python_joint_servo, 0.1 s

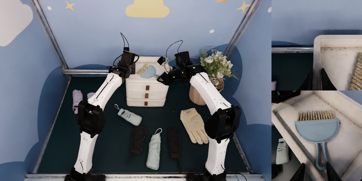R joints 17 118 120 -51 -21 -24, 495 -93 265, 48 53 -70, 75 -66 2, 39. L joints -23 128 129 -36 -19 -13, 587 106 272, 84 -1 -54, -1 -100 0, 15. Camera -116 64 885, 64 -1 -77, 0 -100 1
right.servo_j([0.291, 2.053, 2.097, -0.897, -0.371, -0.420])
right.gripper.move(0.039)
left.servo_j([-0.407, 2.229, 2.252, -0.624, -0.332, -0.230])
left.gripper.move(0.015)

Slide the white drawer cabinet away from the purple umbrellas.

right.servo_j([0.359, 1.786, 1.800, -0.668, -0.249, -0.240])
left.servo_j([-0.405, 2.235, 2.259, -0.650, -0.351, -0.243])
left.gripper.move(0.000)
